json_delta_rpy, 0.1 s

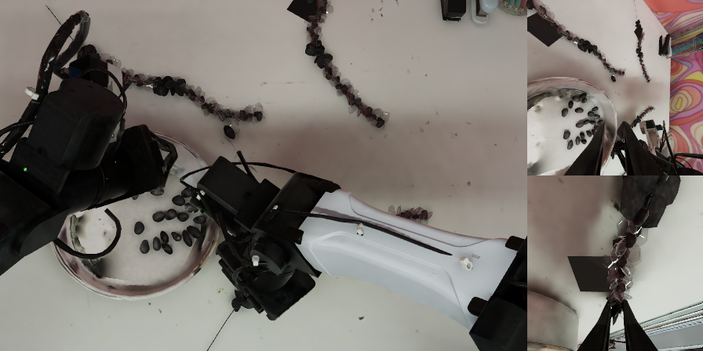R 160 -50 19, -11 14 -98, -79 -61 0, 14. L 295 54 127, 47 -51 -72, 4 -80 59, 22. Camera 1 2 853, 34 -8 -94, -4 -100 7

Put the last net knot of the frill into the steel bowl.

{"right": {"position": {"x": 0.3, "y": 0.1, "z": 0.3}, "rotation": {"roll": 0.1, "pitch": 0.2, "yaw": 0.0}, "grip": 0.39}, "left": {"grip": 0.25}}
